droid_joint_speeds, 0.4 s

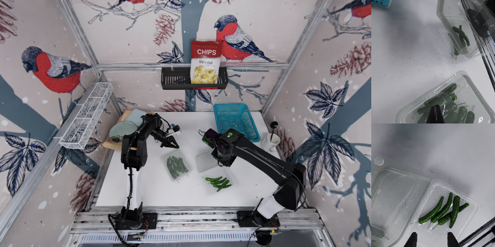R joints 45 94 89 -85 17 85, 239 -138 186, 19 -19 -96, -66 -75 1, 28. L joints -9 132 111 -90 57 86, 357 105 124, -33 -79 -52, -91 11 41, 0. Camera -107 60 898, 64 -1 -77, -2 -100 0

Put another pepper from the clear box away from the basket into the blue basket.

[0.36, 0.00, -0.21, 0.10, -0.02, 0.45, 0.72, 0.00, 0.00, 0.00, 0.00, 0.00, 0.00, 1.00]
